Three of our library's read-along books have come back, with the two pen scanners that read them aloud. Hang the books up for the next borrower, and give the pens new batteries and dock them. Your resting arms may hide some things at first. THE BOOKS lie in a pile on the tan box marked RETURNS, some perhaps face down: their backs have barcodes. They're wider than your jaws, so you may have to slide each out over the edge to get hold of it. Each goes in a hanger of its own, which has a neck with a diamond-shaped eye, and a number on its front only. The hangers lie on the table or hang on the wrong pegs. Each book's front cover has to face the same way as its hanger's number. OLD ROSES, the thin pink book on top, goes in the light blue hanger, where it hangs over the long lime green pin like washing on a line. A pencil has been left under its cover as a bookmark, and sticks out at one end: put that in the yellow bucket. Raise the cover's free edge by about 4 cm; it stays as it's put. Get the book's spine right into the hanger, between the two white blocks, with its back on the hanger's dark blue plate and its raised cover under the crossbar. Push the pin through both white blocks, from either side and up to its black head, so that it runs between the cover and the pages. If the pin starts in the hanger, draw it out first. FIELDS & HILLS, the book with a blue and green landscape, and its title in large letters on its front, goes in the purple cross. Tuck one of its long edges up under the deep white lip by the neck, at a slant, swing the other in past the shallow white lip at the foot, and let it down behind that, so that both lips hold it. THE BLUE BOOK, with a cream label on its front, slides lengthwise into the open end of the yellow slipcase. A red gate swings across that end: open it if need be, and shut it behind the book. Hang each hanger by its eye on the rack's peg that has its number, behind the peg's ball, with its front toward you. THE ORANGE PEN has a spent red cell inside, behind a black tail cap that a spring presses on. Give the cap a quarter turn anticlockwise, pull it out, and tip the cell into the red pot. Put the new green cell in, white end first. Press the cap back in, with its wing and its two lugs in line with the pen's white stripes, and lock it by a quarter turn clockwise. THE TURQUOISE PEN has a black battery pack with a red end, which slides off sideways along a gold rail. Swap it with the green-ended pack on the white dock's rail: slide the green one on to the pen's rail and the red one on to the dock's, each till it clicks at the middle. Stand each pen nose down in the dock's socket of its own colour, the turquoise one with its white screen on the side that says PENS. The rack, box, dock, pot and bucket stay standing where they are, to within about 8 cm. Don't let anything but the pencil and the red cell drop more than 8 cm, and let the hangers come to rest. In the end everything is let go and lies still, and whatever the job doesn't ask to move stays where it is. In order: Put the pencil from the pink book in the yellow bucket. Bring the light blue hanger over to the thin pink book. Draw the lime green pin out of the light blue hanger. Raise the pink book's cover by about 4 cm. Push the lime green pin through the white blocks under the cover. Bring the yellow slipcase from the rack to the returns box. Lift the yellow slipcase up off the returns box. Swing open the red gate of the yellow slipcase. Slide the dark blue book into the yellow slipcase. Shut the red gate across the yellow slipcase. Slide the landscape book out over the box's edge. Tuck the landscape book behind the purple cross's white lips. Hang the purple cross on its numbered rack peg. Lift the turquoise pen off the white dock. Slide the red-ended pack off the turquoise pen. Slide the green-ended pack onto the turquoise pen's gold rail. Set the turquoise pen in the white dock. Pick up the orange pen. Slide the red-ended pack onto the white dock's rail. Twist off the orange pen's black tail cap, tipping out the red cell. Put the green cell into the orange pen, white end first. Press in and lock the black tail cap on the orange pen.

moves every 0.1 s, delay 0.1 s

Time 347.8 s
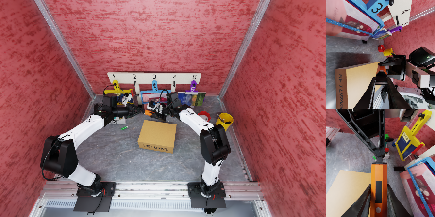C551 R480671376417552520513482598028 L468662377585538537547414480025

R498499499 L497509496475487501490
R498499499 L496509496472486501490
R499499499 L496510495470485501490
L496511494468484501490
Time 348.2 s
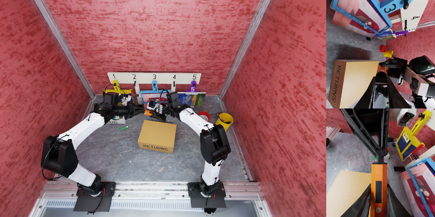C551 R480671376417552520512482598028 L468663377581545538548412503025

L496511493467483501490
L496511492465482501490
L496511491464482502490
L496510491463481502490
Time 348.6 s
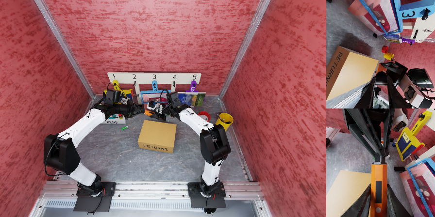C551 R480671376417552520512482598028 L468663377575556535545418534025

L496510490463481502490
L496510489463481501490
L497509489463482501490
L497508489464482501490
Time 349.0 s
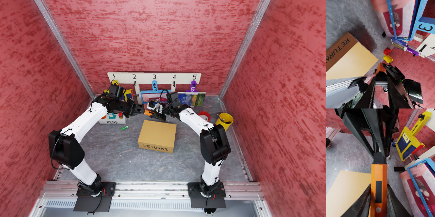C551 R480671376417552520512482598028 L468663377570566528537434565025

L498508489465483501490
L498507489467483501490
L499506489469484501490
L499506490471485501490
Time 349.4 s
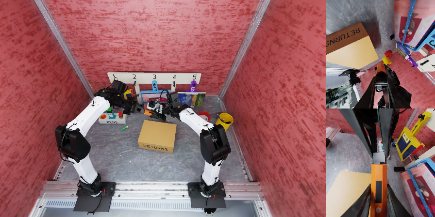C551 R480671376417551520512482598028 L467663376566573518525456586025

L499505491473487500490
L500504495478489500490
L501503498482491499490
L501503498487494499490
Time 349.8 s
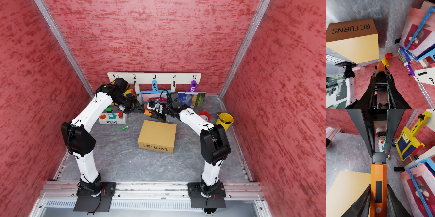C551 R480671376417551520512482598028 L467663376564576510515475596025

L501503498491496499490
L500503498494497498490
L500503497495498498490
L497502496495499498490
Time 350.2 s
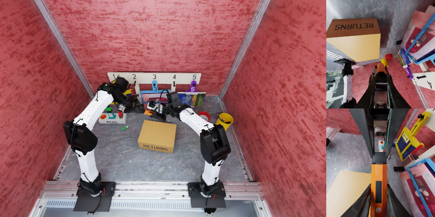C551 R480671376417551520512482598028 L468663376563577508512481597025

L494501494495499499490
L487497494495500499490
L481493493495500499490
L474488496497500499490
